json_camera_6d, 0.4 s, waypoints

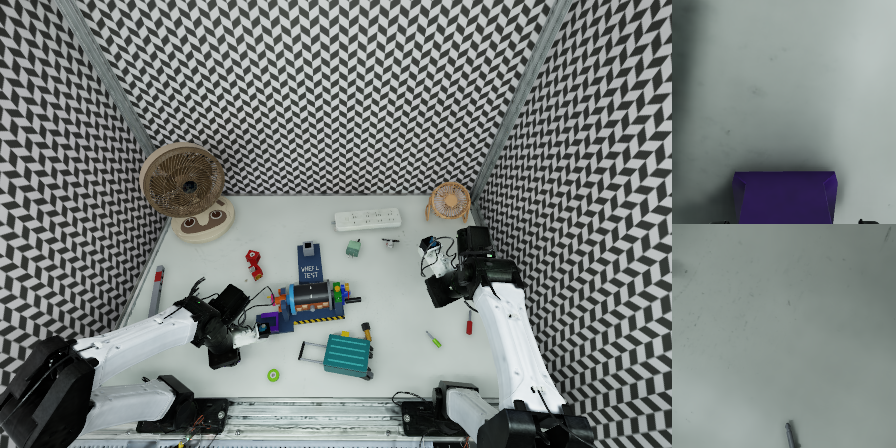R 237 157 756, -17 29 94, 91 -33 26, 0. L -274 339 814, 0 63 78, 33 73 -60, 45. Camera 871, -1 -64 -77
{"right": {"position": [0.237, 0.157, 0.756], "rotation": [-0.385, -0.900, 0.205, 0.907, -0.328, 0.264], "gripper": 0.000}, "left": {"position": [-0.274, 0.339, 0.814], "rotation": [0.945, -0.257, 0.204, 0.328, 0.732, -0.598], "gripper": 0.045}}

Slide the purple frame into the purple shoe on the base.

{"right": {"position": [0.237, 0.157, 0.757], "rotation": [-0.385, -0.900, 0.205, 0.907, -0.328, 0.263], "gripper": 0.000}, "left": {"position": [-0.275, 0.339, 0.815], "rotation": [0.947, -0.249, 0.202, 0.321, 0.729, -0.605], "gripper": 0.014}}
